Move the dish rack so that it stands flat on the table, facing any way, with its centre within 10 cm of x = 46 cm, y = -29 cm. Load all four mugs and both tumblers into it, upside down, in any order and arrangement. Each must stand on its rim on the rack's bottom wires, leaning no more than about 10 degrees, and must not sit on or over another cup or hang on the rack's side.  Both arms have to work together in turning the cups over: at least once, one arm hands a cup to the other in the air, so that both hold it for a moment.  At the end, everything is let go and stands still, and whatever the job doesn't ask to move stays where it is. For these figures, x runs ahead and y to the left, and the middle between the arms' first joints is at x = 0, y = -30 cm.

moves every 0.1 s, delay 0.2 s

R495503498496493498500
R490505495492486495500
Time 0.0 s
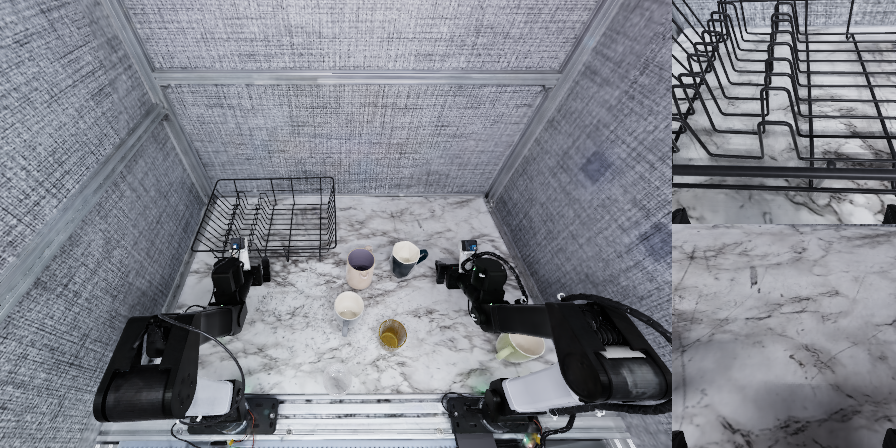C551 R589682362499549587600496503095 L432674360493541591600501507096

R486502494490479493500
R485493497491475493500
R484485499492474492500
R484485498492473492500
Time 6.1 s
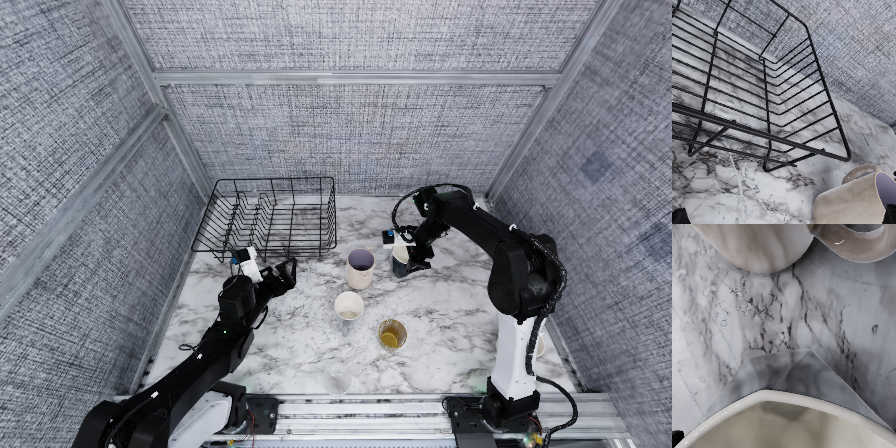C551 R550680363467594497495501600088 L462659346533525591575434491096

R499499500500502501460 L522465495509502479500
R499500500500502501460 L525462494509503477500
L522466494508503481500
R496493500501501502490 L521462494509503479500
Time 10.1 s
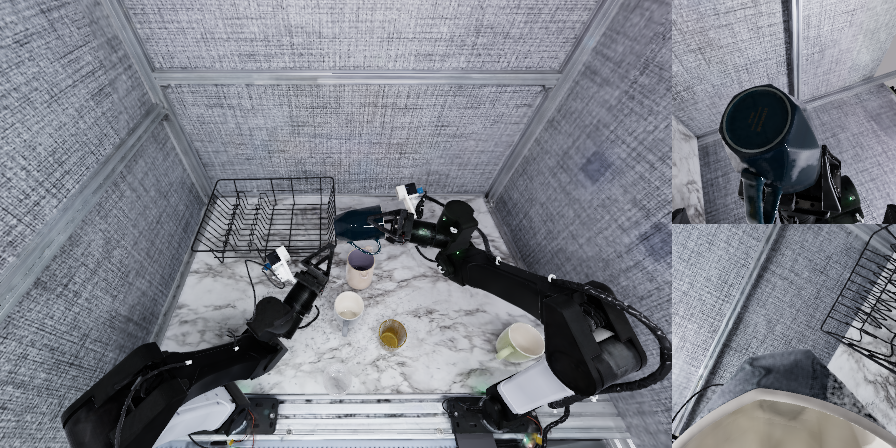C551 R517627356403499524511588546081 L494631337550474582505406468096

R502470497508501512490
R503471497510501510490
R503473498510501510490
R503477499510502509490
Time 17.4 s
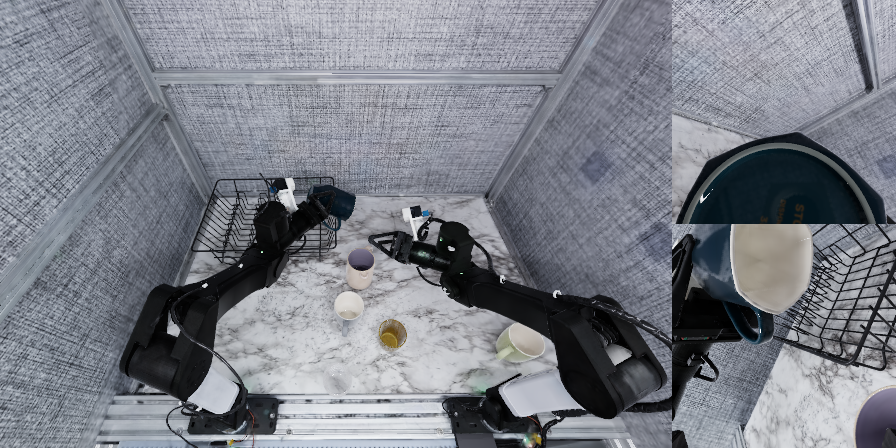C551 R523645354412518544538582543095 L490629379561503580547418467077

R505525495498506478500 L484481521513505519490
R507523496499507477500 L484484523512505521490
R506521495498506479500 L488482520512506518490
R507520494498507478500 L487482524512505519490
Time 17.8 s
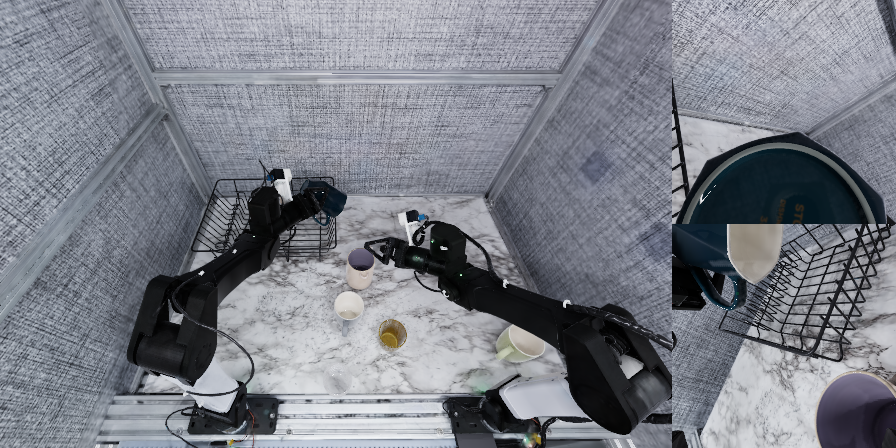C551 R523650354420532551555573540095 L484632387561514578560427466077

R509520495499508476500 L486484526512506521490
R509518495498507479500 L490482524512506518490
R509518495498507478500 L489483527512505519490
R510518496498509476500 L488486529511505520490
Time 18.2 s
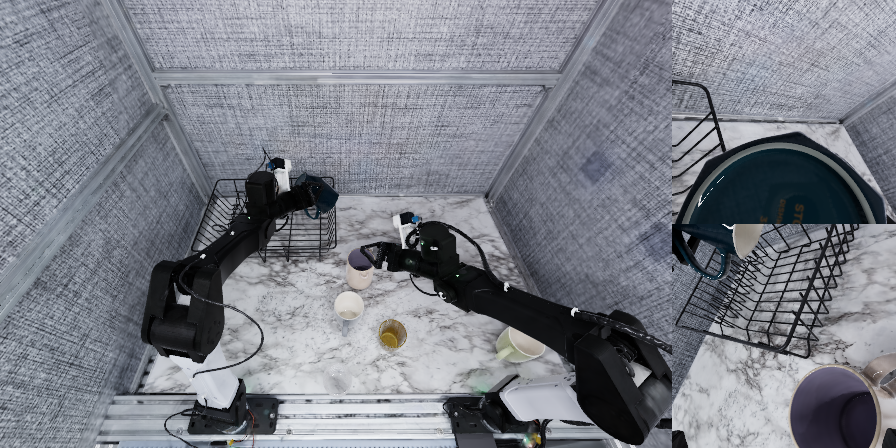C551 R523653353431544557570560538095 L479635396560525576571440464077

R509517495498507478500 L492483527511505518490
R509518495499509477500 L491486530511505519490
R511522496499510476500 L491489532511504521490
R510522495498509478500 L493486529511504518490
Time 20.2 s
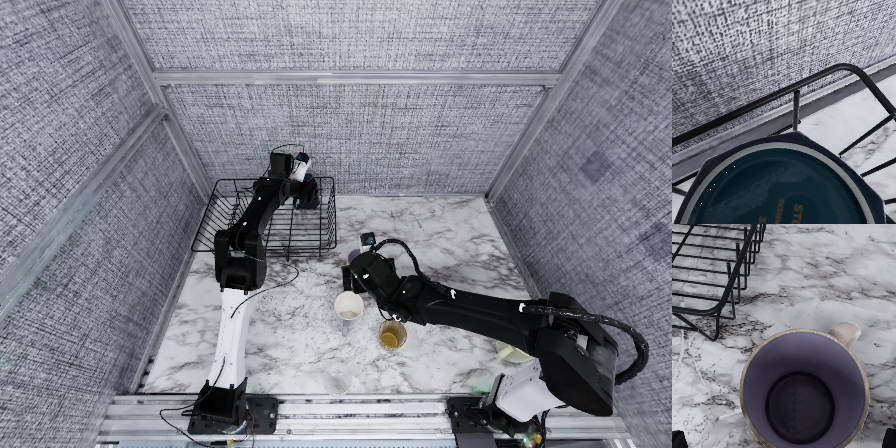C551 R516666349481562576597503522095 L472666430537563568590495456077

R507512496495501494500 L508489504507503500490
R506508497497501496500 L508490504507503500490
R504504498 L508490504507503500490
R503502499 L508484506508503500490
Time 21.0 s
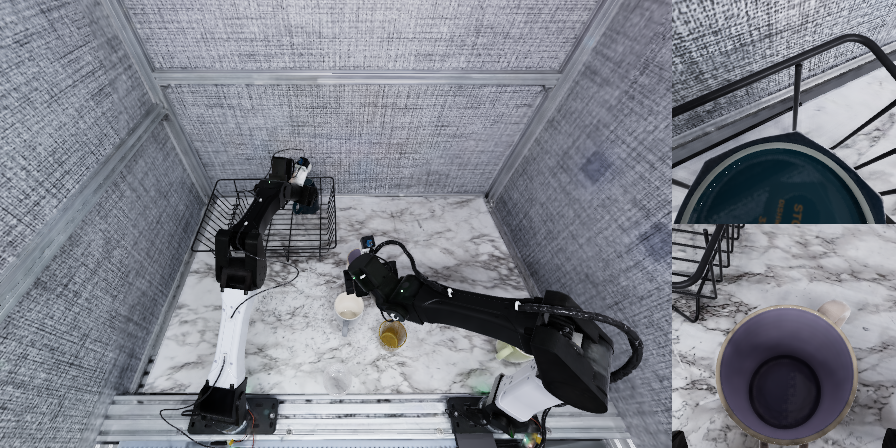C551 R519669348486566574598498521095 L471671429537566566590494456077

L509476508510503499490
L508477508509503499490
L507479506508502499490
L504482504506502499490
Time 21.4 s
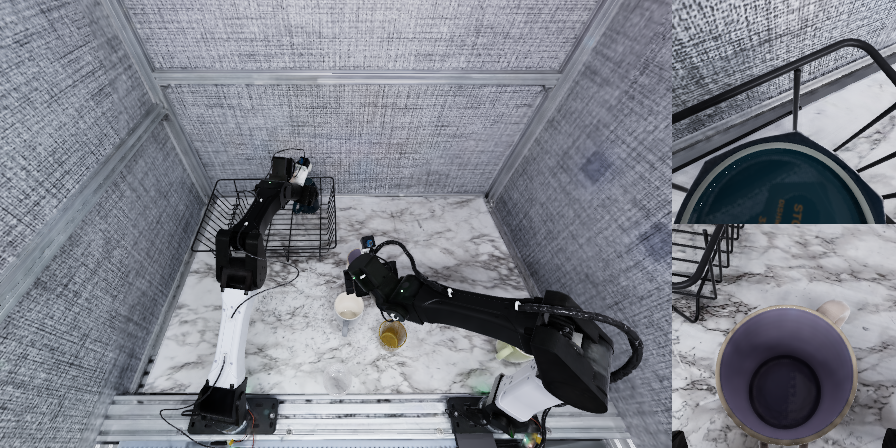C551 R519669348486566574598498521095 L472670430537564567589495456077

L502484503505501499490
L501487501503501499490
L500490500
L499491499
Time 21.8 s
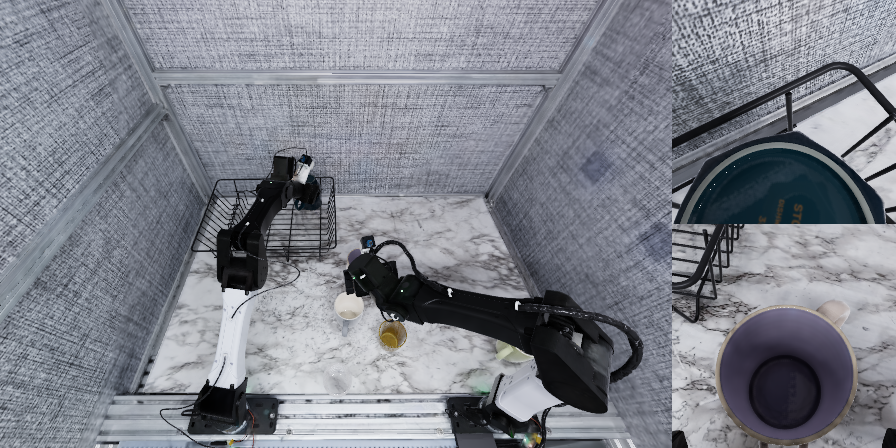C551 R519669348486566574598498521095 L474668431538561570589497454077

L499492499
L499492499
L498492499
L498492499
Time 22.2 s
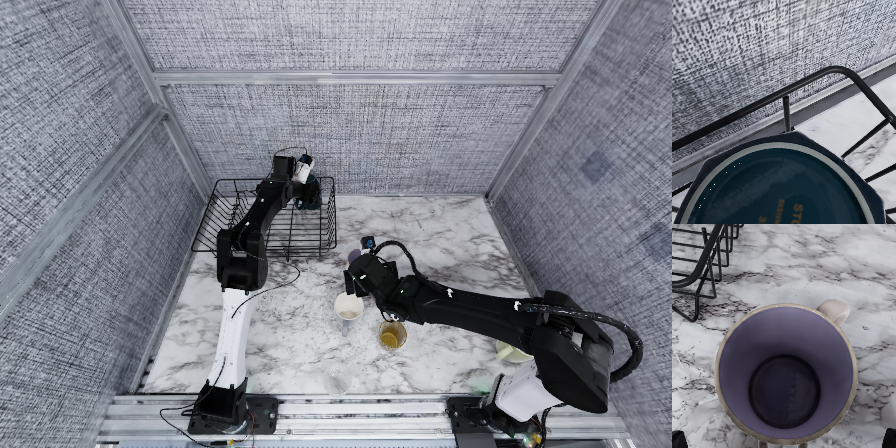C551 R519670348486566574598498521095 L474668431539560570588497453077

L499493499
L499495499
hold
L499503500
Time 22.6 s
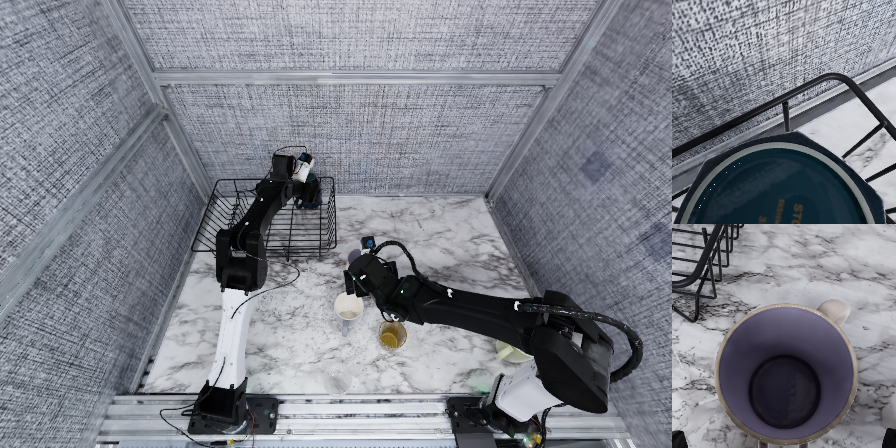C551 R519670348486566574598498521095 L474665431539559570588497453077

L499505500
L499505500
L500505499
L500505499
R503495497500503502500 L500519500498499500490
R506491495500507504500 L500532501497498500490
R502490500501510503500 L501536501497498500490
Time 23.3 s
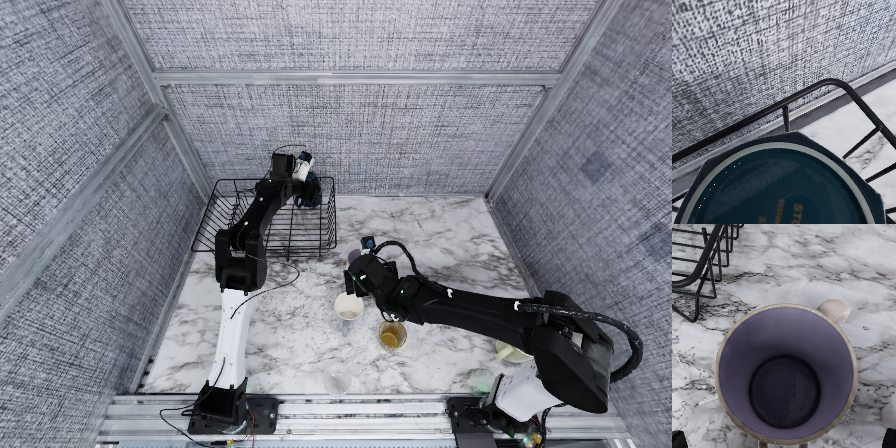C551 R519670348486566574598498521095 L474665431539559571588497453077

R497491504500511501500 L501531503
R493495508500510499500 L502524505
R491499511500510499500 L502522505
R494507513500509498500 L501521504
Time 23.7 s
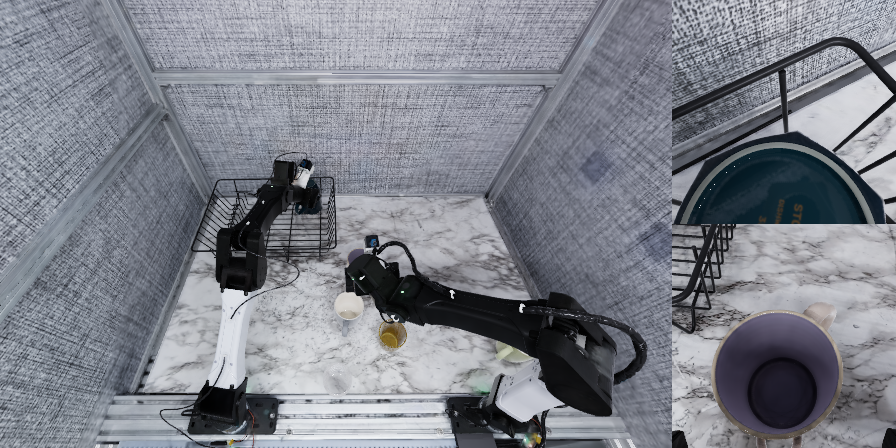C551 R519667348489564576599501513095 L474672430539562568588496453077

R495512515499508498500 L501521503499498500490
R494513519500505499500 L502513503499499500490
R492513522500502500500 L504505503500499500490
R494514525 L504505503500499500519
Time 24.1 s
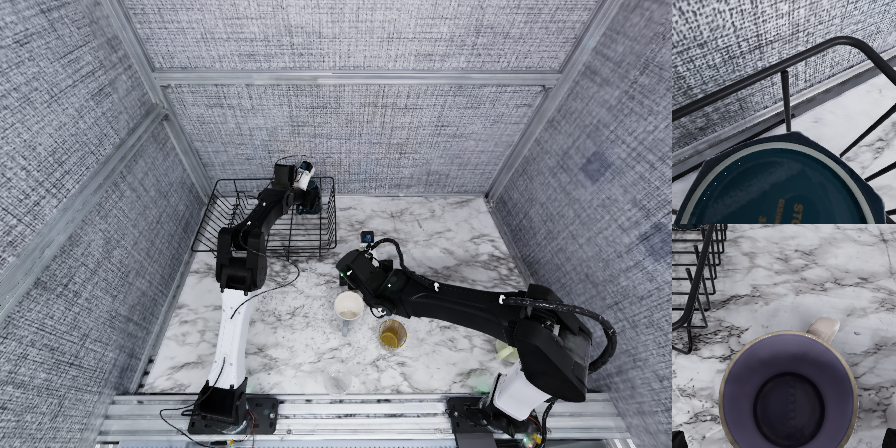C551 R517668351495564577600501505095 L474674431539560570588497453077

R494514528 L504505503500499500519
R494513524500499500500 L503505503500499500518
R493513519 L503510500
R493513509498497499500 L502516497495499501500
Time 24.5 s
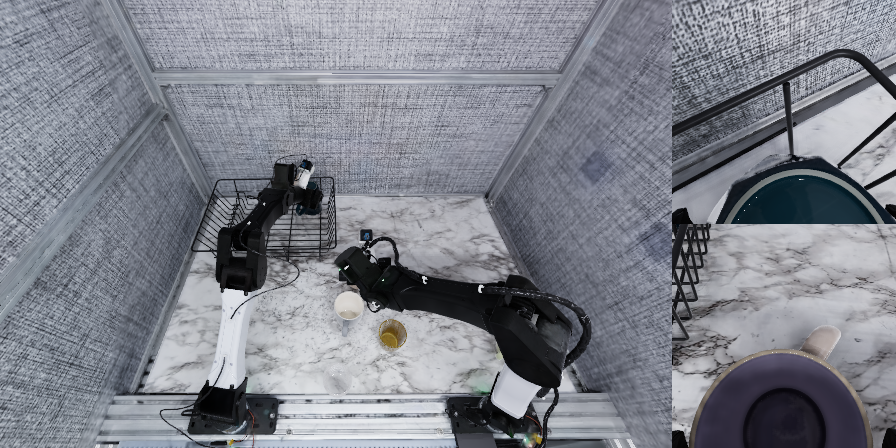C551 R518673357499564577600500501095 L474672432539557572588499453095

R494515501497497498500 L501519496494499501500
R494512499497497498460 L493518488491498501500
R495511499497497498460 L485517482489497501500
R496511499497498497460 L483503477490498501500
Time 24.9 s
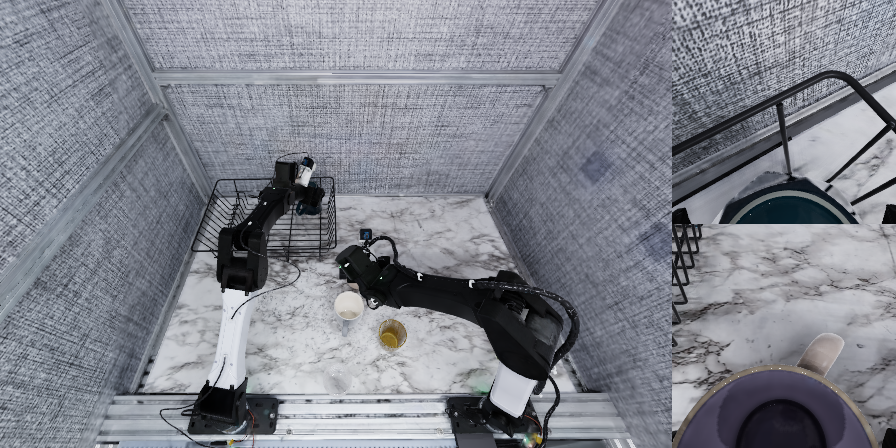C551 R518676360499564577600500502089 L476670432540556573588499453095

R496511499497498498460 L483485475492498500500
R494498504501499500460 L488470473495499495500
R492485510505501503490 L490466471497499491500
R493470512505501504490 L495470457495500484500
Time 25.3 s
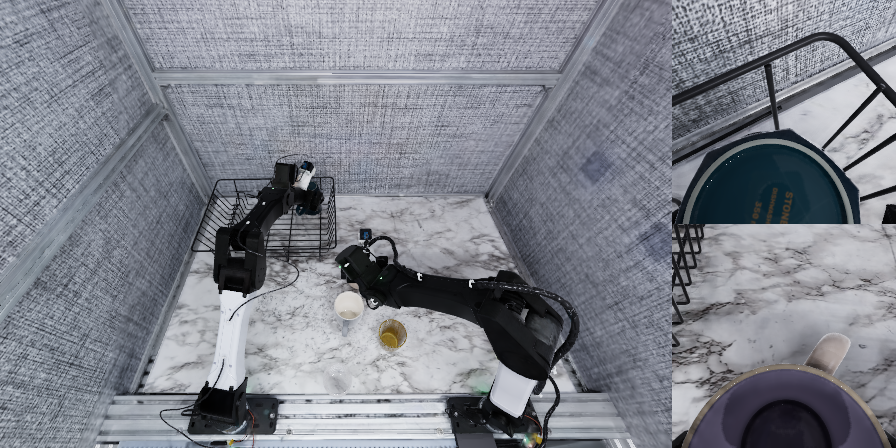C551 R518676360499564577600500502084 L475670427539561569588496453095

R493456514506502505490 L499474447493500479500
R493454512503502507490 L502478447495500478500
R493454510502503510490 L504475454498500479500
R496459507499503512490 L505475460501500481500
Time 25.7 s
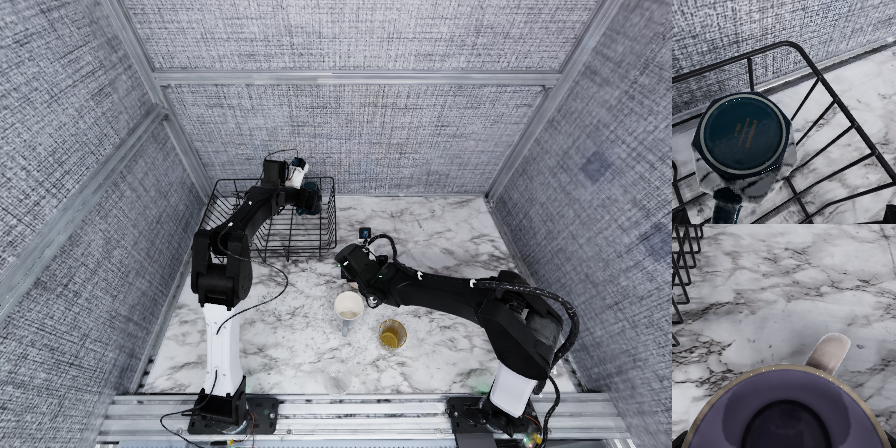C551 R518674360499565576600499502084 L474659413546559566587482455095

R497463505500503511490 L502485474501500486500
R497461505499504514490 L504489473501500486500
R496456505498505516490 L506491470501500486500
R496451506496506519490 L508492461501500485500
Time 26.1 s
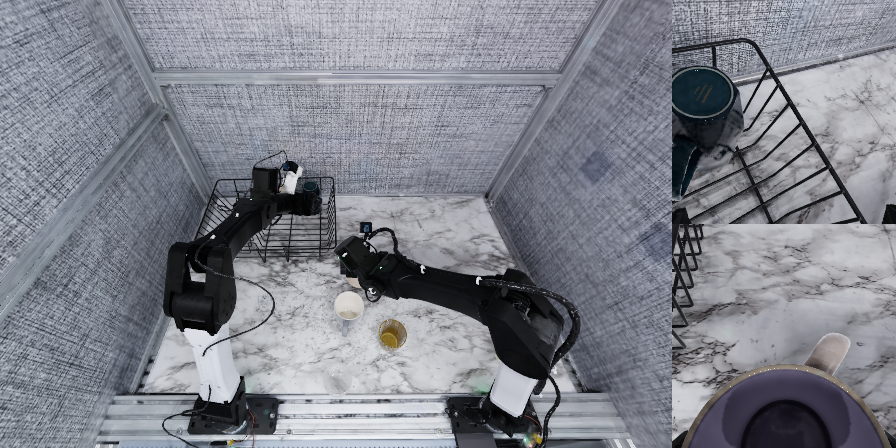C551 R518672360499569572600501500084 L475651401555551567584468455095

R496452507498505518490 L507489469502500488500
R496453506497505518490 L508485470504500487500
R496456504496505518490 L511486467505501486500
R495457504494506519490 L513491458504501485500
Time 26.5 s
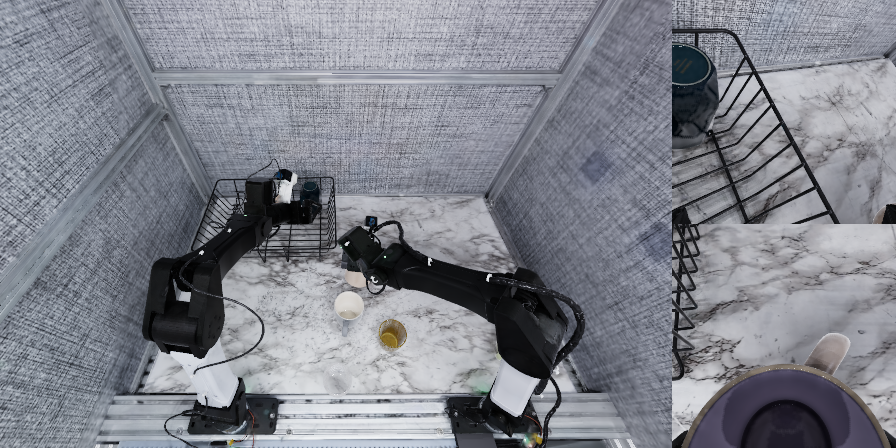C551 R518669360496575566599510494084 L476648391559543568580459457095

R495459504497505517490 L511493470504501488500
R495461504497505516490 L511488472506501488500
R495464502496505516490 L512487470507501487500
R494463503494505518490 L514490461507502486500
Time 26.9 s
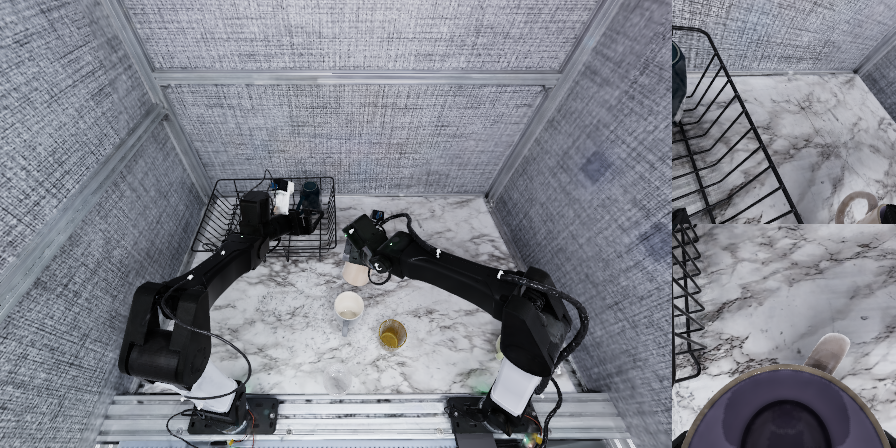C551 R519665360492580560597519487084 L479644380563533570575451456095

R493464505496504516490 L512491469506502489500
R493465504496504516490 L511487471508501488500
R493467502494504517490 L511487469509500487500
R493469501493505518490 L512491461509500486500
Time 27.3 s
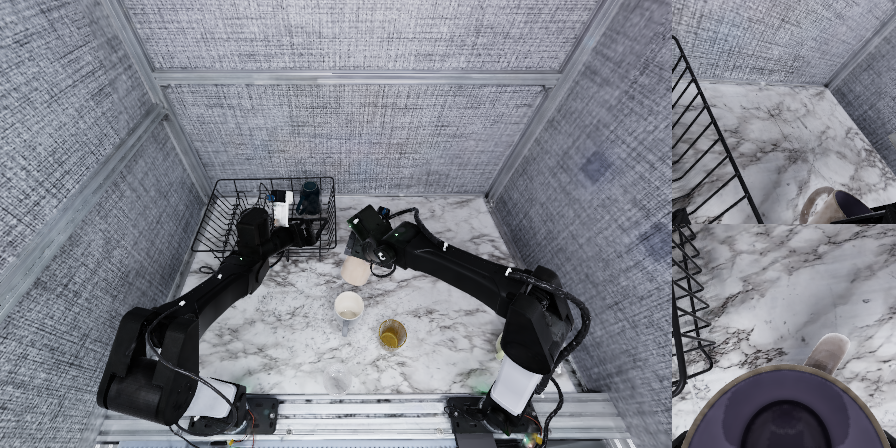C551 R519663359488584553594526480084 L482639369567521571568445452095

R493470502495504515490 L508492472508499489500
R492471502494504515490 L506488473509498487500
R491471501493504516490 L507488472509498486500
R491472501491505518490 L509490463509498484500
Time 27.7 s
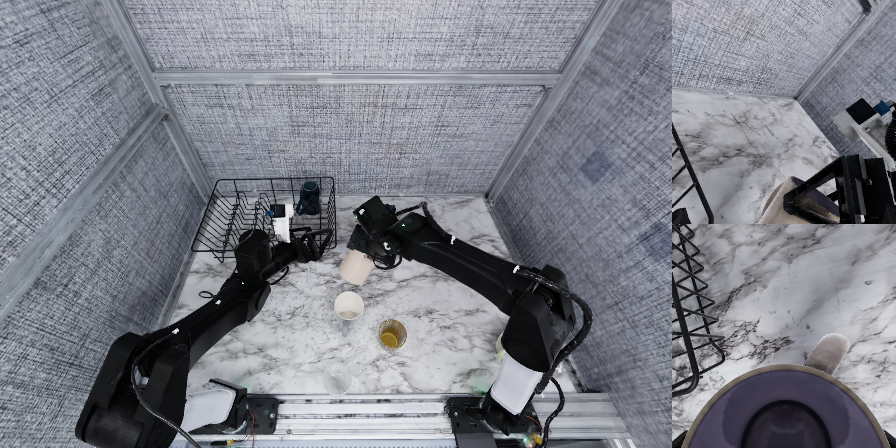C551 R520660359482587546590533473084 L487636358570507571560441446095

R492477502494504515490 L506491474507498488500
R492480501493503514490 L506495475505498489500
R490481500492503514490 L508501474503498490500
R490478500491504516490 L513511465501500490500
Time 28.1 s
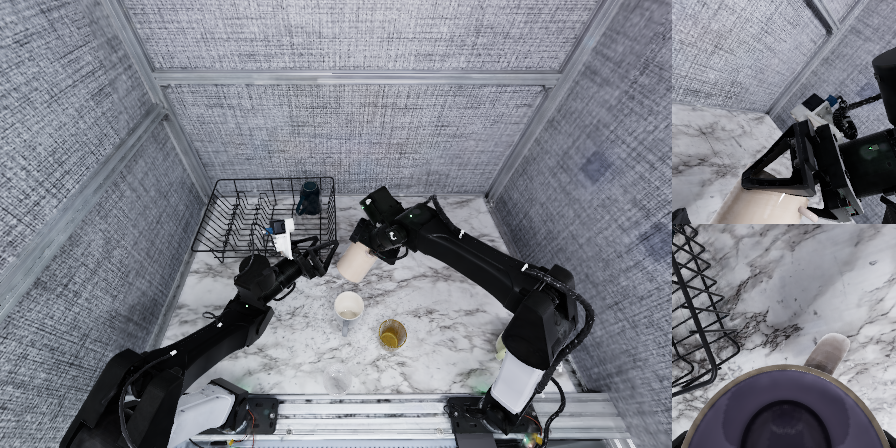C551 R520657358476588540585539465084 L491632347571492570551437441095

R490478501493503515490 L510511472500500492500
R491477499490504517490 L508510474500499493500
R490476498488504518490 L509510474499499493500
R489477499489504517490 L508512476499499494500
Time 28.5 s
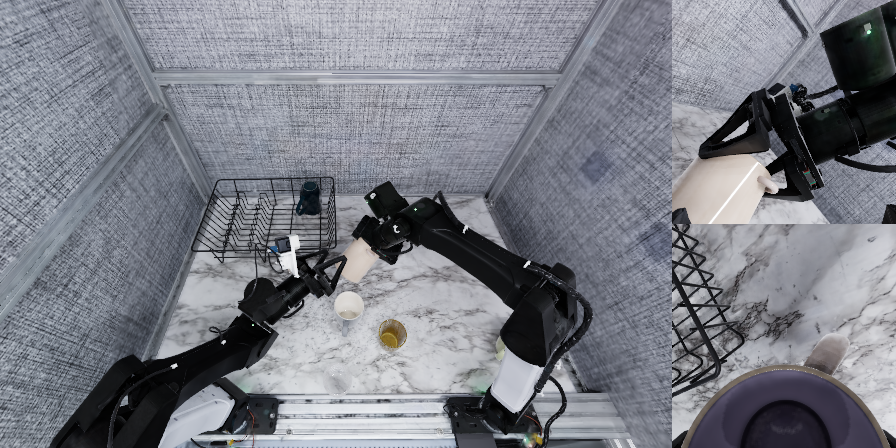C551 R521656358471590534580542457084 L497633336573485567543434438095

R489476497487504519490 L502510488499498496500
R489476494484505521490 L494508500499495498500
R489475492481505523490 L493509503499496500500
R489472491480506524490 L495512502498497501500
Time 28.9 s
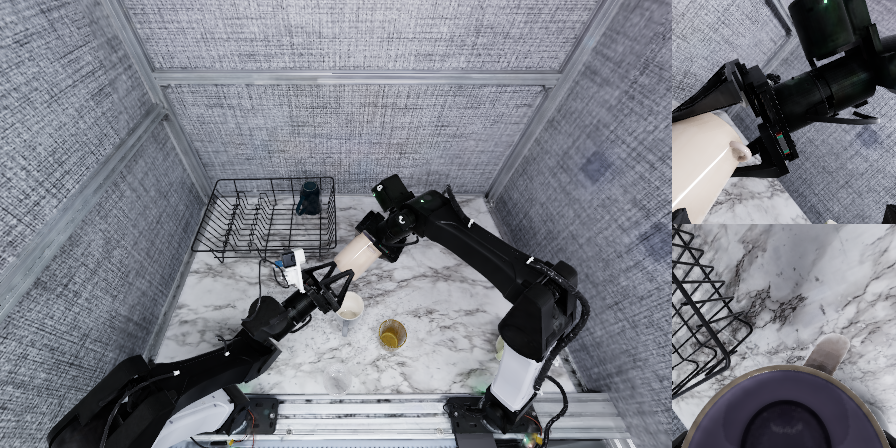C551 R521654357464590526572545447084 L501634329574480565537432437095

R488471489480506525490 L496513501498498502500
R488470486479505526490 L497514501498498502500
R488468484478505526490 L498513501498499502500
R489466482477505527490 L499509502
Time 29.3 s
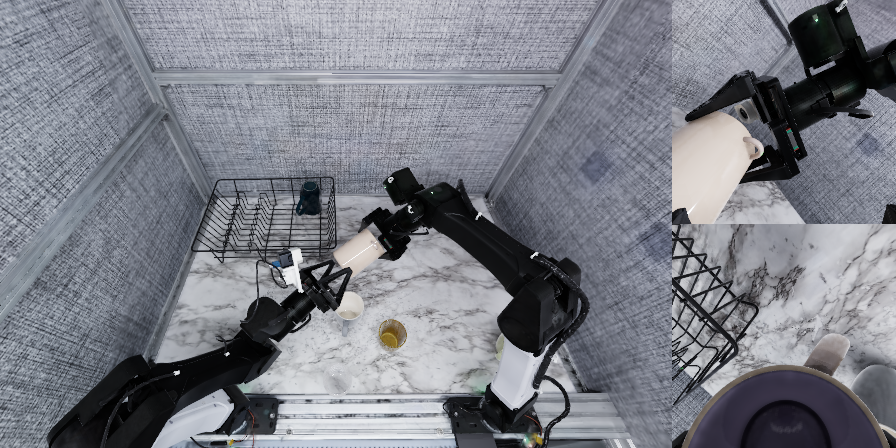C551 R522652356452586515559544432084 L499633329572479566538431438095

R490467480476504527490 L499504501
R490467478475504527490
R491466476474503527490
R492465473473503527490
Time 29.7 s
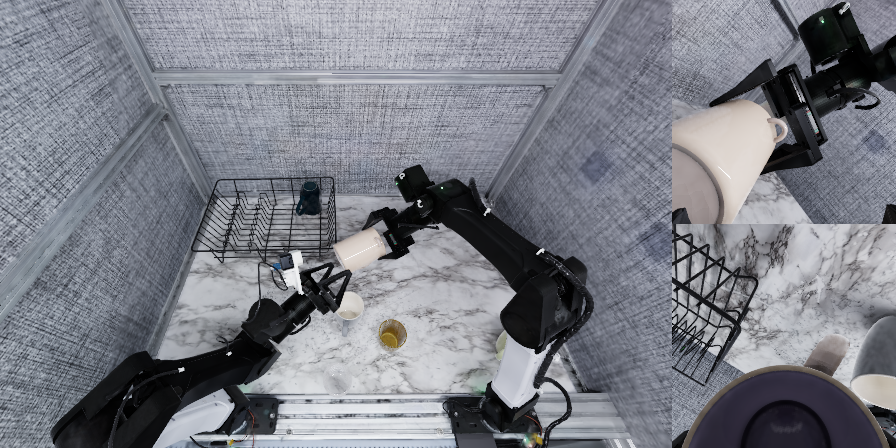C551 R522649354439579505544539419084 L499636329572481567539431439095

R493463471473503527490
R494460471474503527490
R494459474480501524490
R496459476483501522490
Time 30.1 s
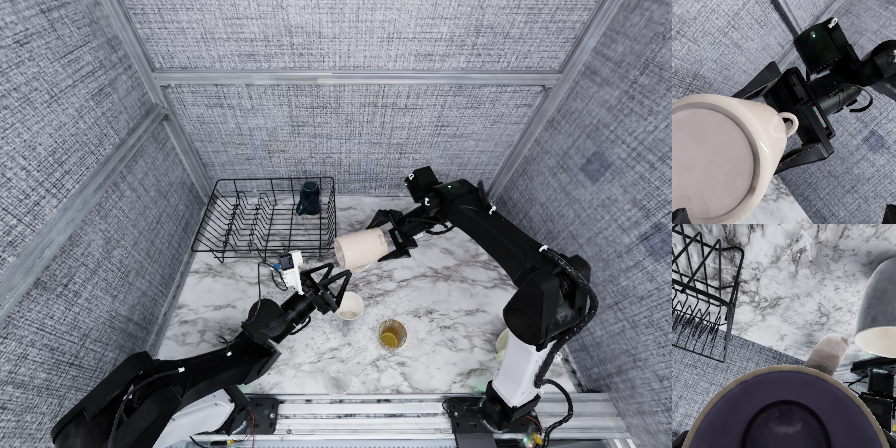C551 R523647351428569495531526409084 L499636329572481567539431439095

R499461477485501520490
R501464478485501518490
R500466480488500517490
R499468481489500515490
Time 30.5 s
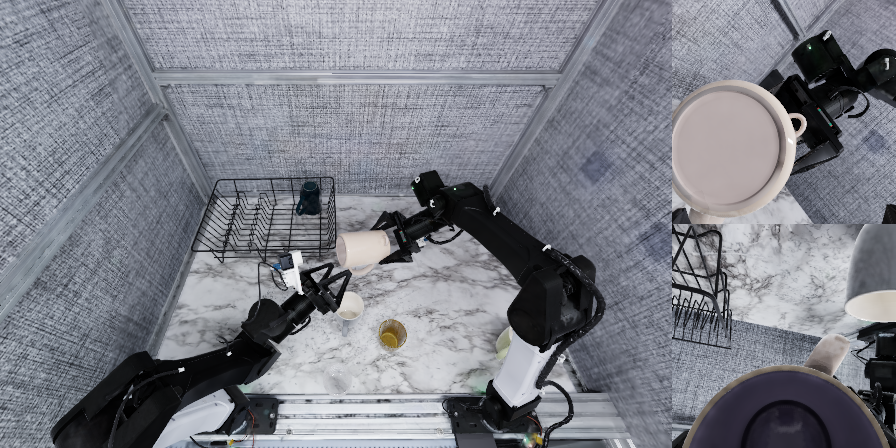C551 R524646349422562490524515404084 L499636329572481567539431439095

R499470481489500515490
R500471481489500514490
R499470483491500514490
R497469483493499514490
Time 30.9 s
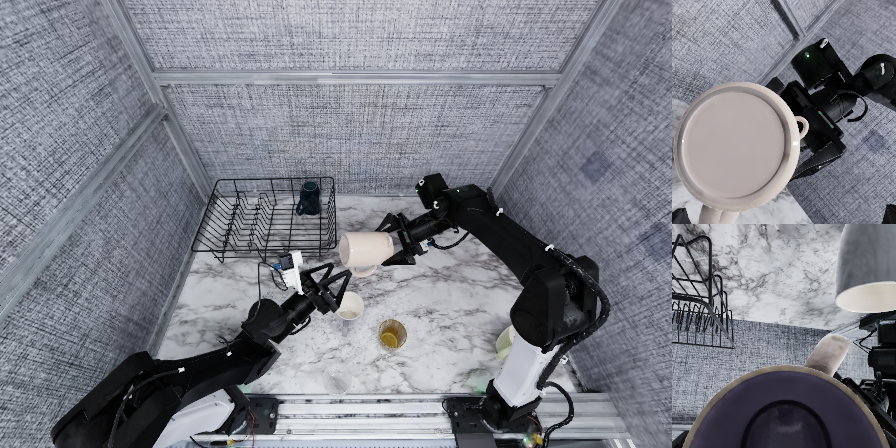C551 R526646348420560489520508402084 L499636329572481567539431439095

R495467484495498514490
R494466484496497515490
R493465485496497515490
R493466485496497515490
